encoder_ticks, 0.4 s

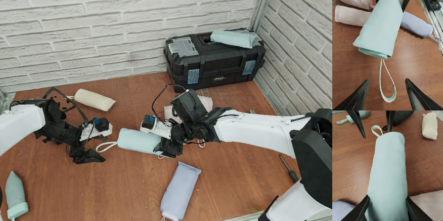R joints 30 92 54 -17 -27 -32, 301 -44 98, 22 66 -72, 94 -33 -2, 51. L joints -11 110 80 -59 40 84, 327 131 93, -11 -63 -77, -99 10 6, 77. Camera -41 -1 701, 61 -13 -78, -21 -98 0
2386,3094,2667,1858,1738,1684,51,1920,3298,2954,1376,2501,2998,77

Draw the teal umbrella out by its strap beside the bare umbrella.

2386,3094,2667,1858,1738,1684,11,1905,3291,2925,1464,2494,2949,74
